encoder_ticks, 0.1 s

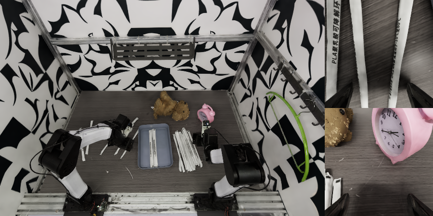R joints 3 89 19 34 4 1, 352 -297 31, 81 -3 -59, -1 -100 3, 84. L joints -25 100 57 -36 -1 -4, 291 165 14, 14 -6 -99, -37 -93 0, 78. Camera -144 -61 894, 63 0 -78, 0 -100 -1
2083,3062,2264,2440,2097,2061,84,1767,3182,2699,1636,2034,2003,78

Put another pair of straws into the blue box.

2083,3062,2264,2440,2097,2061,84,1768,3185,2697,1640,2032,2005,78
